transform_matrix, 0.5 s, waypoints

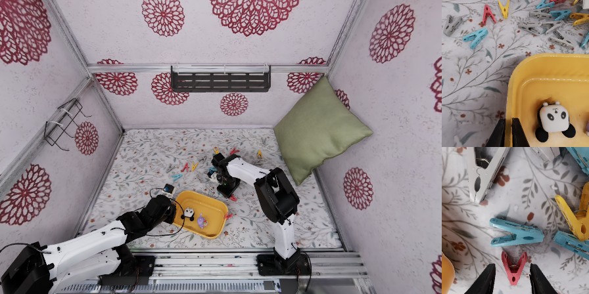R 296 -98 34, -1 -1 -100, 79 -61 0, 37. L 220 152 70, 65 -24 -72, -34 -94 0, 7. Camera -127 -61 883, 64 0 -77, -1 -100 0
right matrix: 0.609 0.793 -0.008 0.296 0.793 -0.609 -0.009 -0.098 -0.012 0.000 -1.000 0.034; gripper: 0.037
left matrix: 0.678 -0.341 0.651 0.220 -0.247 -0.940 -0.235 0.152 0.693 -0.001 -0.721 0.070; gripper: 0.007

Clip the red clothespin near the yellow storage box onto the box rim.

right matrix: 0.621 0.784 -0.016 0.298 0.784 -0.621 -0.016 -0.098 -0.022 -0.003 -1.000 0.016; gripper: 0.038
left matrix: 0.675 -0.344 0.653 0.221 -0.254 -0.939 -0.232 0.152 0.693 -0.009 -0.721 0.070; gripper: 0.001
